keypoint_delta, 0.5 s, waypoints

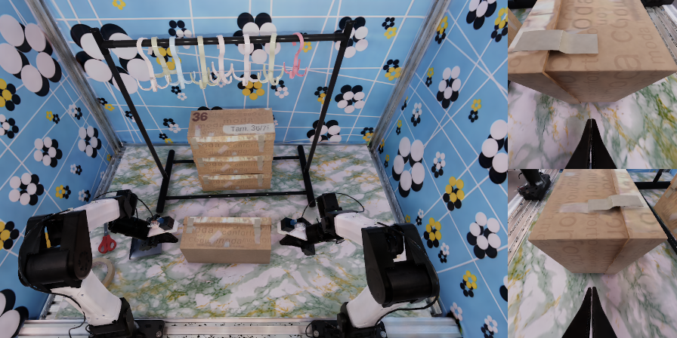R 91 812 366, -79 61 3, 3 -2 100, 0. L -267 813 376, 74 68 0, -3 3 -100, 0. Camera 879, -1 77 64, 100 1 0

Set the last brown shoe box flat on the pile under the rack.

R500499500495495500495495500 L500500498506493500506493500
